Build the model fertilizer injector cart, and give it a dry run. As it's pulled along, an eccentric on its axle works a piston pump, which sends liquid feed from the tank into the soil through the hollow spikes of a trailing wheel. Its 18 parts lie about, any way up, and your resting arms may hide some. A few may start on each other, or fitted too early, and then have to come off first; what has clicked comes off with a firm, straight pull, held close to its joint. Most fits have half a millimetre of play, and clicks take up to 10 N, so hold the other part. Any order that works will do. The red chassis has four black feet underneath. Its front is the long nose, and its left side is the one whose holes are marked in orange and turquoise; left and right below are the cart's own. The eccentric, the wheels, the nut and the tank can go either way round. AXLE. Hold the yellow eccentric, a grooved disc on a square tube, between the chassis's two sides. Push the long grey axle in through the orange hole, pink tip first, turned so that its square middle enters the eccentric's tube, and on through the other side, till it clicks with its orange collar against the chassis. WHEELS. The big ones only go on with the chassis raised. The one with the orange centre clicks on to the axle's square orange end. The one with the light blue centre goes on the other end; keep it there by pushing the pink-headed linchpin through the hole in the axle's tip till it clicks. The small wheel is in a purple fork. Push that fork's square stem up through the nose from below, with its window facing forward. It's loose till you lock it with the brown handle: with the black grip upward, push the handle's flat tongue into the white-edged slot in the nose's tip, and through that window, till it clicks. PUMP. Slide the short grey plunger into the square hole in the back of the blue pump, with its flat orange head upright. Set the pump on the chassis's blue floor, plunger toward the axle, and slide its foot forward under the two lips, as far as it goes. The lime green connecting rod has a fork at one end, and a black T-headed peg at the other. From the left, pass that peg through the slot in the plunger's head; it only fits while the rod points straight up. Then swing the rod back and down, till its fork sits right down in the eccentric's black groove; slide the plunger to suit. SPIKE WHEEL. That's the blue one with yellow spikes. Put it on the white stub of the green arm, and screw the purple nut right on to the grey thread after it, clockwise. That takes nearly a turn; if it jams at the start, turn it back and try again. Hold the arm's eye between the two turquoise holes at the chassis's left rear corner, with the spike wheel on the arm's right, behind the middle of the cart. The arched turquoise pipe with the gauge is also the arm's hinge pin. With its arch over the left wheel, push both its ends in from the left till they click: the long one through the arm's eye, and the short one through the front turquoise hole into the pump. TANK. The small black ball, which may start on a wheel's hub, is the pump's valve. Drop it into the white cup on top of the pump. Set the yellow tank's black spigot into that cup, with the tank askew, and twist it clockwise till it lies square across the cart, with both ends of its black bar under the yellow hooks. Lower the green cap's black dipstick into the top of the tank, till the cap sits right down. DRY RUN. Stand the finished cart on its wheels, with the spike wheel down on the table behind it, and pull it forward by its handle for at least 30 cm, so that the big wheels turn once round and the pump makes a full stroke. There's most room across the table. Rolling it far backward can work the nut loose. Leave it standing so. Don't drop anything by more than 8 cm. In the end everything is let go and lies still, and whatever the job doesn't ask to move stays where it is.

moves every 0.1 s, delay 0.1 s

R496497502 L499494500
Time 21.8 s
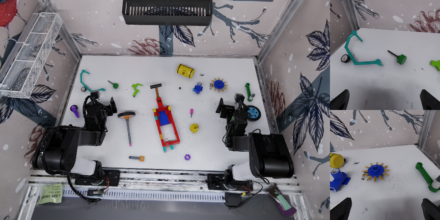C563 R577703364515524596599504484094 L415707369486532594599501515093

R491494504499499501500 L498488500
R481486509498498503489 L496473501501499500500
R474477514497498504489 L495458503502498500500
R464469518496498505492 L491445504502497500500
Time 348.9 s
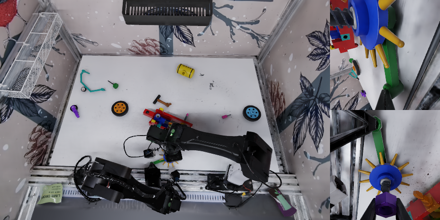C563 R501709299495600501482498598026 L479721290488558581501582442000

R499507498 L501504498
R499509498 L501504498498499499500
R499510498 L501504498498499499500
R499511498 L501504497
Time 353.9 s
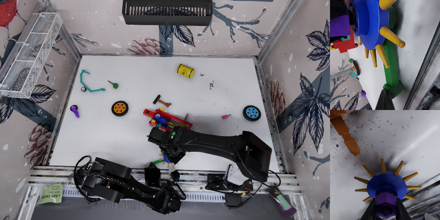C563 R500715298491600500567506426026 L479721290488558581501582442000

R502500501502503498500 L501504497
R502500501 L501504497
R502500501 L501504497
R502500501 L501504497
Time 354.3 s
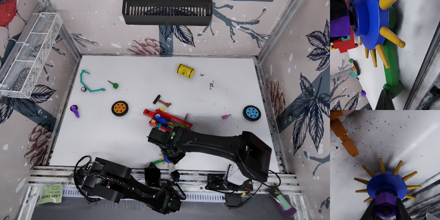C563 R500715298492600501565506424026 L479721290488558581501582442000

R502500501 L501504497
R502500501 L501504497
R502500501 L501504497
R502500501 L501504497
R502500501500499499514 L501504497
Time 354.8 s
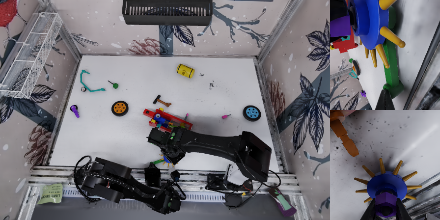C563 R500715298492600501564506424026 L479721290488558581501582442000

R502500501500499499513 L501504497
R501500501500499500509 L501504497
L501504497
R499498501 L501504497
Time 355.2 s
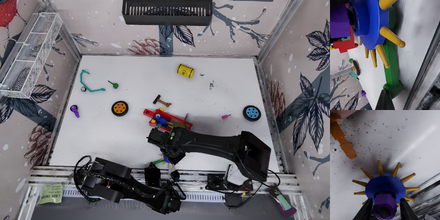C563 R501716298494600501565505424038 L479721290488558581501582442000

R499498501 L501504497
R499499500499500500500 L501504498
R498499500497500500500 L501504497
R498499499 L501504497
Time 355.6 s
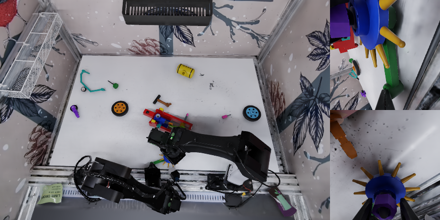C563 R501716298494600501565505425038 L479721290488558581501582442000

R497499499 L501504497
R497499499498496501500 L501504498
R496499499499492501500 L501504498
R496499499500484501500 L501504497
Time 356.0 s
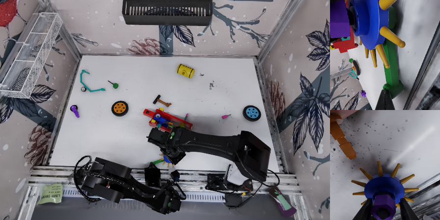C563 R501716298494600500568504427038 L479721290488558581501582442000

R496499499500476501500 L501504497
R496499499501465501500 L501504497
R496499499502455501500 L501504497
R496499499502444501500 L501504497
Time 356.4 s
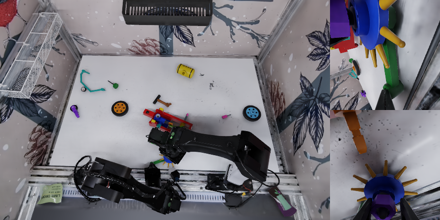C563 R501716298494600500586505449038 L479721290488558581501582442000

R496499499503436500500 L501504497
R496499499503430501500 L501504498
R496498500503427501500 L501504498
R495498500504425501500 L501504497
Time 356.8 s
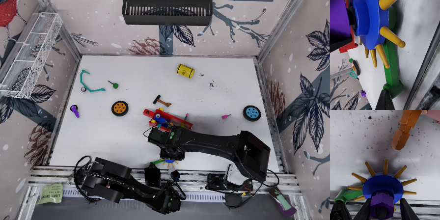C563 R502716298495600500599505510038 L479721290488558581501582442000

R495498500504424502500 L501504497
R494498500503429502500 L501504497
R494498500503433502500 L501504497
R494498500503442502500 L501504497
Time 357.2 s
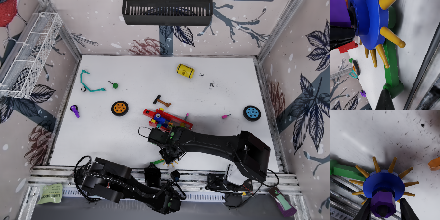C563 R502716298496600499570504571038 L479721290488558581501581442000

R494498500502450502500 L501504498
R494498500501466502500 L501504498
R493498501500480502500 L501504497
R493498500500490503500 L501504497
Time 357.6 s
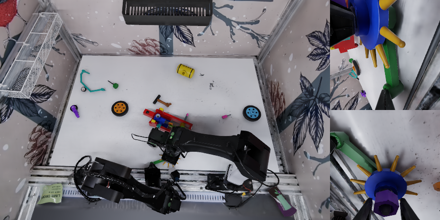C563 R502716298496600499537502593038 L479721290488558581501581442000

R493498501500495503500 L502504497
R493498500500498503500 L501504498
R493498500 L501504497
R493498500 L501504497
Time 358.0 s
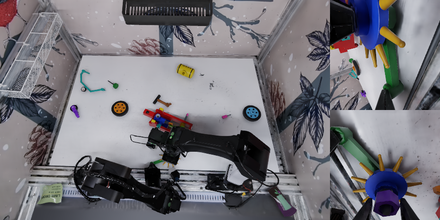C563 R502716298496600499533502594038 L479721290488558581501581442000

R493498501 L501504497
R494498501 L501504497
R496499501 L501504497
L501504497
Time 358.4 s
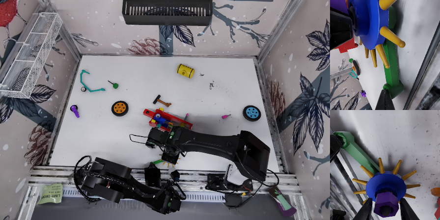C563 R501716298494600500533502594038 L479721290488558581501581442000

L501504498
L501504498
L501504497
R501500499499500499495 L501504497
R501500499499500500495 L501504497
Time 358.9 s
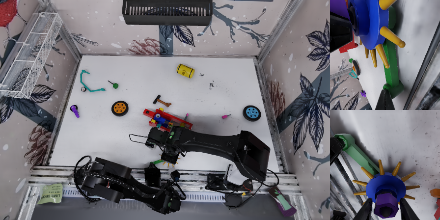C563 R501716298494600500533502594037 L479721290488558581501581442000

R501500499499500500492 L501504498
R501501499499500499492 L501504497
R501501499499500499492 L502504497
R501501500499500499492 L501504497
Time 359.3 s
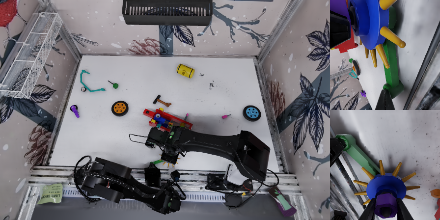C563 R500715298494600500533503594028 L479721290488558581501581442000

R501501500500500499495 L501504497
R501501500500500499495 L501504497
R501501499500504499506 L501504497
R501501500499509500500 L501504498
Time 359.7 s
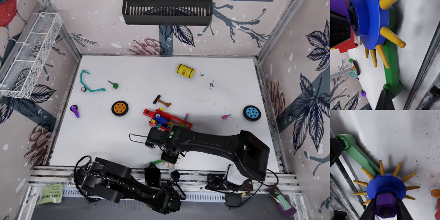C563 R500715298494600499533503594028 L479721290488558581501581442000

R501501500499519500500 L501504498
R501501500498528500500 L501504497
R501501499497539499500 L502504497
R501502499497546499500 L501504497
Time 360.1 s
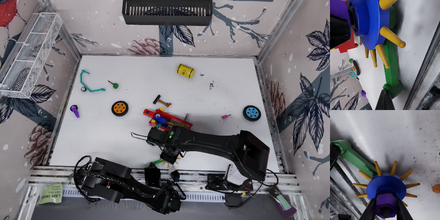C563 R500715298494600499552504585028 L479721290488558581501581442000

R501502499496552499500 L501504497
R501501500496555500500 L501504497
R501501500496556500500 L501504498
R501502499496557500500 L501504498
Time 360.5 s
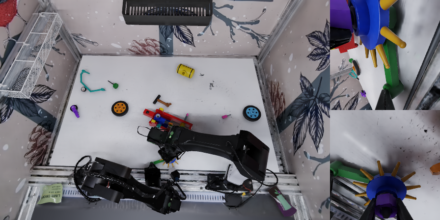C563 R500716298494600499586506550028 L479721290488558581501581442000

R500502499496558500500 L501504497
R500502499496558500500 L502504497
R501502500496558500500 L502504497
R500503500496558500500 L502504497
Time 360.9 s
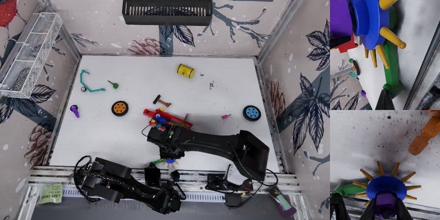C563 R500716298494600499600506498028 L479721290488558581501581442000

R500503499496557500500 L502504497
R500503499496557500500 L502504497
R500503500497553500500 L501504497
R500503500497550500500 L502504497
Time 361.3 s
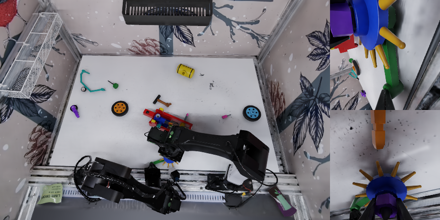C563 R500716298494600499585504448028 L479721290488558581501581442000

R500503500498535500500 L502504498
R500503500499522500500 L502504498
R500503500500512500500 L502504497
R500502500500506500500 L502504497
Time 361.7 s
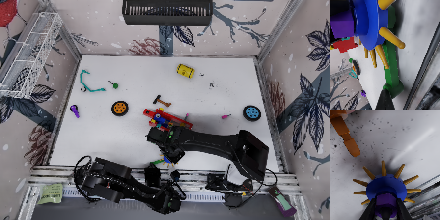C563 R500716298494600499568503426028 L479721290488558581501581442000

R500502500501504501500 L502504497
L502504497
L502504497
L501504498
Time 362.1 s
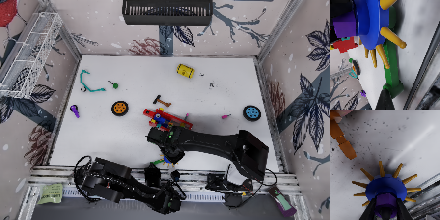C563 R501716298495600499565503424028 L479721290488558581501581442000

L501504498
L501504498
L501504497
L501504497
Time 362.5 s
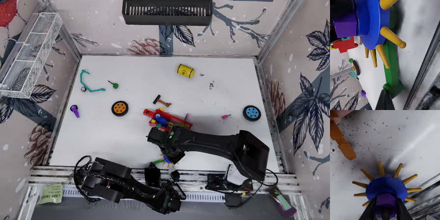C563 R500716298494600499564504424028 L479721290488558581501581442000

L501503498
L501503498
L501503498
R500500499499499499514 L501503498
R500500499499499499511 L501503498
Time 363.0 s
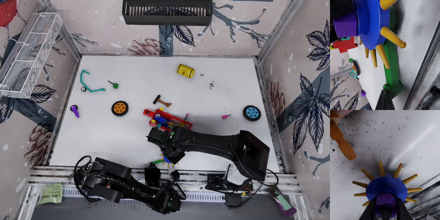C563 R500716298493600499564504424032 L479721290488558581501581442000

R501500500500499499506 L501503498
R503500500 L501503498
R503500500 L500503498
R503500500 L500503498
R503500500500496498500 L500503498
R503500500500492498500 L500503498
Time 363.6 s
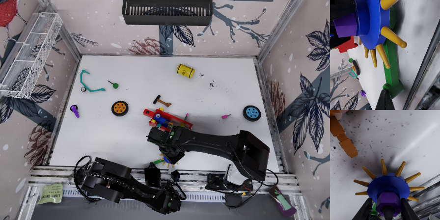C563 R500717298492600499565504424039 L479721290488558581501581442000

R502500500501486498500 L501503498
R501499500502481499500 L500503498
R501499500502479499500 L500503498
R500499500502478500500 L500503498
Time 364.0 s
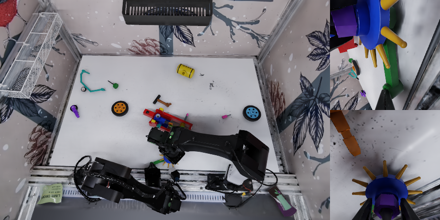C563 R500717298493600499576504435039 L479721290488558581501581442000

R500499501502478500500 L500503498
R500499500502478500500 L500503498
R500499500502478500500 L500503498
R500499500502477500500 L500503498
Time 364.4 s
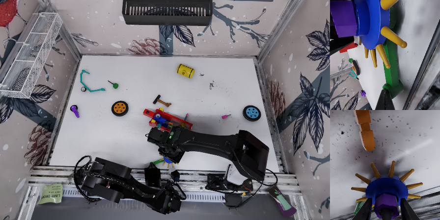C563 R500717298493600498587505452039 L479721290488558581501581442000

R500499500502476500500 L500503498
R500499500502476500500 L500503498
R500499500502478500500 L500503498
R500499500502480500500 L500503498
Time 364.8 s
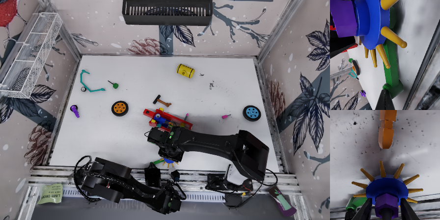C563 R500717298493600498596506472039 L479721290488558581501581442000

R500499500502482500500 L500503499
R500499500502482500500 L500503498
R500499500501487500500 L500503498
R500499500501492500500 L500503498
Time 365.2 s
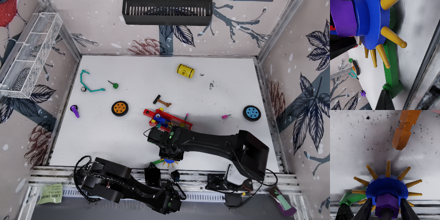C563 R500717298493600498599507488039 L479721290488558581501581442000

R500499500501496500500 L500503498
L500503498
L500503498
L500503498
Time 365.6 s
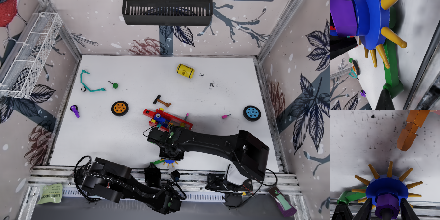C563 R500717298493600498599507491039 L479721290488558581501581442000

L501503498
L500503499
L500503499
L500503498
L500503498
L500503498
L500503498
R500499500500500500495 L500503498
R499499500500500500495 L500503498
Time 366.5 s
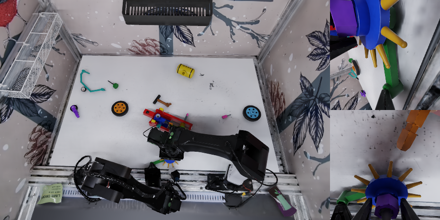C563 R500717298494600499599506492037 L479721290488558581501581442000

R499499500500500500493 L500503499
R499499500500500500493 L500503499
R499499501500500500493 L500503498
R498499501500500500493 L500503498
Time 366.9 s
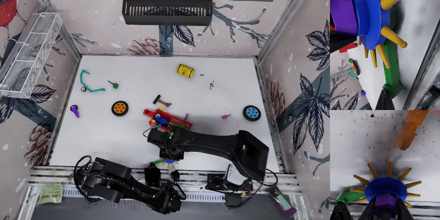C563 R500717298494600499599506492028 L479721290488558581501581442000

R499499501500500500493 L500503498
R499500501500500500495 L500503498
R499501501500500500495 L500503498
R499501501500505500506 L500503498
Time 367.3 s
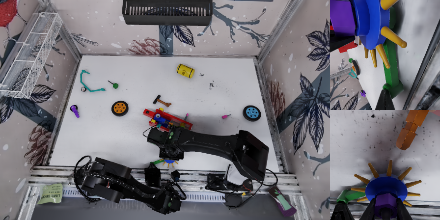C563 R500717298494600499599506492027 L479721290488558581501581442000

R499501501499509500500 L500503499
R499501501499518500500 L500503499
R499501500498525500500 L500503498
R499501501498531500500 L500503498
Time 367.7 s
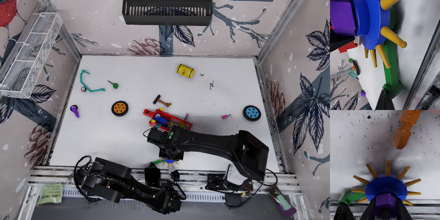C563 R500717298494600499598506481027 L479721290488558581501581442000

R499501501498534500500 L501503498
R499501501498536500500 L500503499
R499501500497537500500 L500503498
R499501500497537500500 L500503498
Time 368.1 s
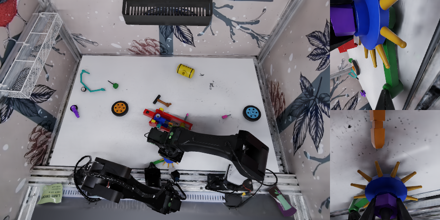C563 R500717298494600499588505452027 L479721290488558581501581442000

R499501500497537500500 L500503498
R499501500498528500500 L500503499
R499501500499518500500 L500503499
R500501500499510500500 L501503499
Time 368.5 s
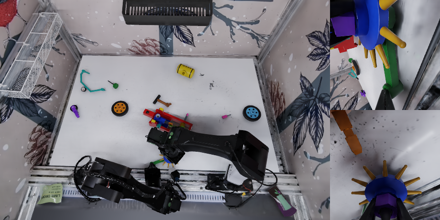C563 R500717298494600499571503430027 L479721290488558581501581442000

R500501500500506500500 L501503498
R500501500500504500500 L501503498
R500501500500503500500 L501503498
L501503498
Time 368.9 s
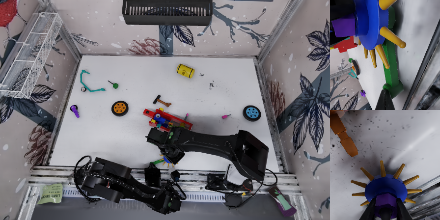C563 R500717298494600499568503427027 L479721290488558580501581442000

L501503498
L501503499
L501503499
L501503499
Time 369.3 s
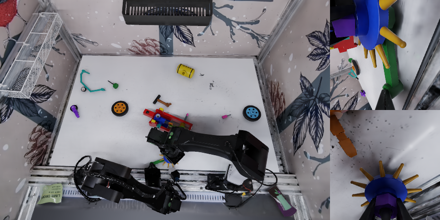C563 R500717298494600499567503426027 L479721290488558580501581442000

L501503498
L501503498
R500501500500500500514 L501503498
R500501501500500500513 L501503499
R500501500500500500508 L500503499
L500503499
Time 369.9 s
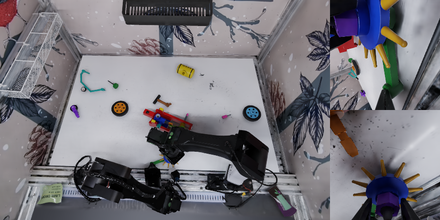C563 R500717298493600499567504426040 L479721290488558580501581442000

L500503498
R502501499 L500503498
R502500499 L500503499
R502498499 L500503499
R502497499 L500503499
R502495499 L500503498
R502494500 L500503499
R502492500 L500503499
R502489500 L500503499
R501486500 L500503498
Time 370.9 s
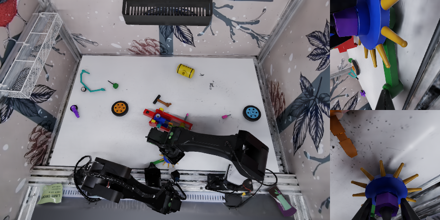C563 R500717298495600499567503426040 L479721290488558580501581442000

R500482501 L500499499
R500479501 L500495499
R501477501 L500489500
R502475500 L501484500
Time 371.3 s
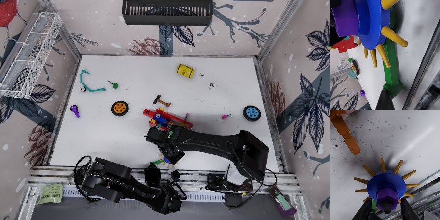C563 R500714298495600499567502426040 L479721289487559580502581441000

R504473501 L500480500500500499500
R504471502 L500477502
R507472505 L499477504503502500500
R509474508501501502500 L499478506505503501500
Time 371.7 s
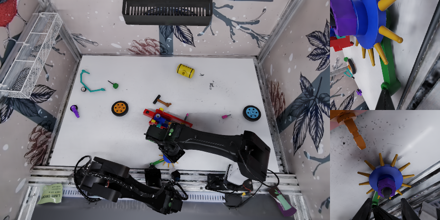C563 R500708298495600499567503426040 L479721288486563576505577437000

R515478516 L498474507504503500514
R518480522502502503500 L498471508502503498510
R521482530503502503500 L497466507499503494518
R523483534504501504500 L496464508497503492509
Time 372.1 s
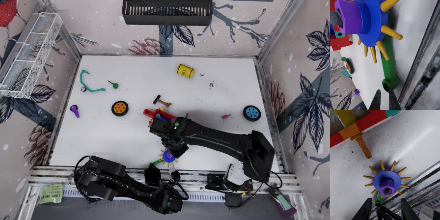C563 R505705305493600500564504423040 L480718286489567573509574433015

R518486526504500503500 L494467511499504495506
R518488524504499502500 L492470512498504493500
R517489521503498502500 L491474512497504493500
R515490517502498502500 L491477512499503494500
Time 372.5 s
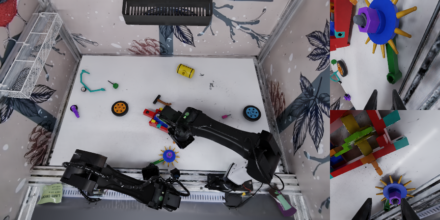C563 R510703313491600503562508422040 L479714286496577564516564425020

R510491511502499502500 L493479511498503492500
R504491502502497502500 L492484510496503490500
R502492499501497502500 L490486511494503488511
R502492499501498502500 L492485511492502485511
